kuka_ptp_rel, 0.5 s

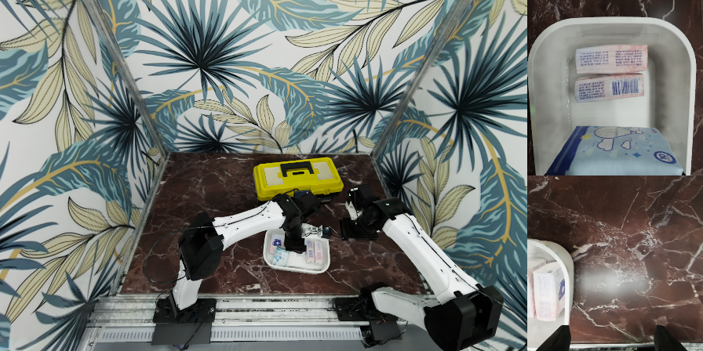R joints 14 67 59 -72 3 15, 206 -263 154, 16 -1 -99, -1 -100 0, 60. L joints -60 113 95 -58 11 37, 194 -85 122, -6 -31 -95, -99 14 1, 62. Camera -109 59 880, 63 -2 -78, -1 -100 2

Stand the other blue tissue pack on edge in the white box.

R: PTP_REL {A1 0.00, A2 0.00, A3 0.00, A4 0.00, A5 0.00, A6 0.12}
R: GRIP(59.9)
L: PTP_REL {A1 -1.41, A2 6.52, A3 -3.49, A4 9.40, A5 -2.48, A6 -1.03}
L: GRIP(50.4)
